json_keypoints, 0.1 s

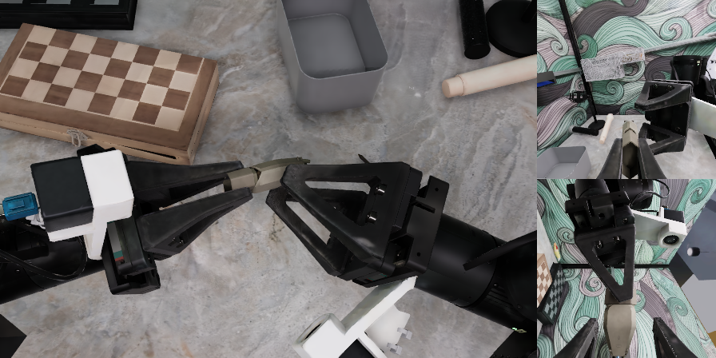R 212 -24 292, 34 91 22, -16 -17 97, 50. L 216 19 296, 25 -95 19, -94 -29 -20, 14. Camera 56 2 630, 44 -3 -90, -2 -100 2
{"right": {"points": [170.6, -133.8, 266.3, 217.5, -18.3, 258.5, 206.1, -30.1, 326.3]}, "left": {"points": [185.9, 133.0, 273.6, 200.0, 14.2, 293.0, 231.6, 23.9, 299.9]}}

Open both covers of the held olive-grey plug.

{"right": {"points": [179.7, -137.2, 267.4, 208.3, -15.9, 256.9, 197.5, -27.9, 325.5]}, "left": {"points": [196.3, 134.9, 280.4, 200.6, 16.0, 298.9, 220.0, 19.0, 302.6]}}
